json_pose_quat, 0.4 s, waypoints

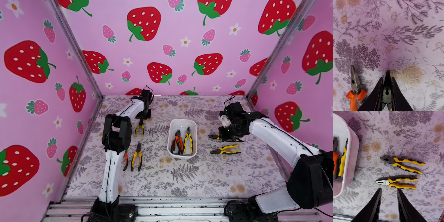R 328 -240 121, 26 5 -96, 16 -99 0, 37. L 530 229 30, 29 21 -94, 1 -98 -21, 17. Camera -49 63 797, 64 0 -77, -1 -100 -1
{"right": {"position": [0.328, -0.240, 0.121], "rotation": [0.012, -0.988, -0.080, -0.133], "gripper": 0.037}, "left": {"position": [0.530, 0.229, 0.030], "rotation": [0.107, -0.984, 0.010, -0.145], "gripper": 0.017}}

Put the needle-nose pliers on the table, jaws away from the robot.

{"right": {"rotation": [0.013, -0.988, -0.080, -0.132]}, "left": {"position": [0.527, 0.229, 0.006], "rotation": [0.113, -0.985, 0.022, -0.126], "gripper": 0.000}}
